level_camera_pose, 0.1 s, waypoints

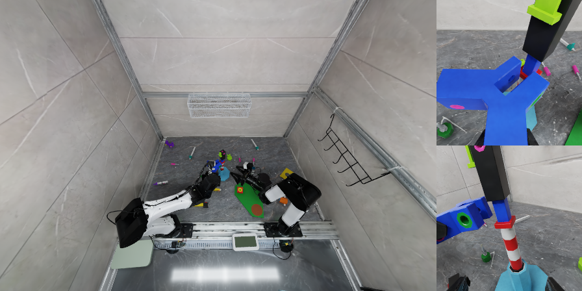R 110 750 426, -80 0 59, 58 21 78, 68. L -19 721 403, 21 43 88, 98 -11 -19, 28. Camera 910, 0 76 65, 100 0 0
R528688357420500559558521578068 L495680351521543588598489481028

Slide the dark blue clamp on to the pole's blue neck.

R528688357419501559558521579069 L495680352519542589598490484000
